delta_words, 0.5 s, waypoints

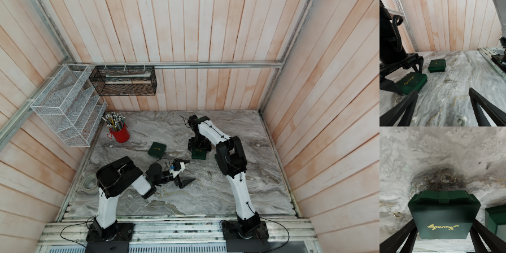R 45 872 514, -1 100 -5, 100 1 -9, 84. L -7 822 372, 96 8 28, 27 10 -96, 93. Camera 913, -1 78 63, 100 1 0

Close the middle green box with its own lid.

R left 4 down 16 away 2 tipaway 1 ccw 2 tipright 1 open 9 L down 12 near 3 tipnear 1 cw 1 tipleft 1 open 1
